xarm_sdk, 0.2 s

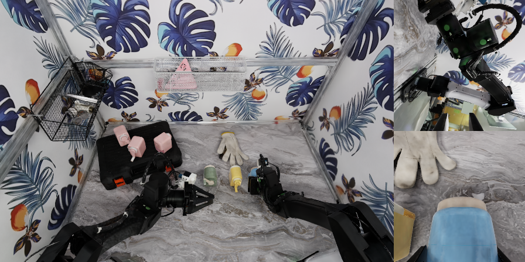R 356 -217 58, 75 -3 -66, -3 -100 1, 62. L 209 7 199, 2 -99 -12, 23 -12 97, 21. Camera -96 56 872, 67 -1 -74, -2 -100 0
right.set_servo_cartesian([355.8, -216.7, 58.1, 179.2, -48.6, -1.2])
right.set_gripper_position(569)
left.set_servo_cartesian([208.5, 7.2, 198.8, 97.3, 13.3, 2.9])
left.set_gripper_position(190)

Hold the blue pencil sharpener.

right.set_servo_cartesian([355.9, -216.8, 58.1, 179.2, -48.6, -1.2])
right.set_gripper_position(519)
left.set_servo_cartesian([208.3, 7.0, 198.8, 97.3, 13.3, 2.8])
left.set_gripper_position(181)
